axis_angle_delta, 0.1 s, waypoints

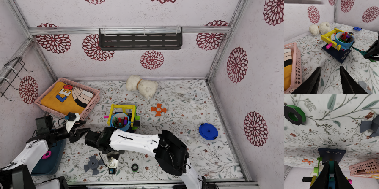R 196 68 100, 35 -6 -94, 5 100 -4, 10. L 286 233 156, 54 -76 -37, -81 -58 0, 45. Camera -136 -55 900, 65 -1 -76, -2 -100 0

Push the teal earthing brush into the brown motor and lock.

right position: 1.0 0.0 0.2; rotation: 0.70 0.41 0.58 0.3; gripper: 0.0
left position: 0.0 0.0 0.1; rotation: -0.29 -0.28 -0.92 0.3; gripper: 4.5
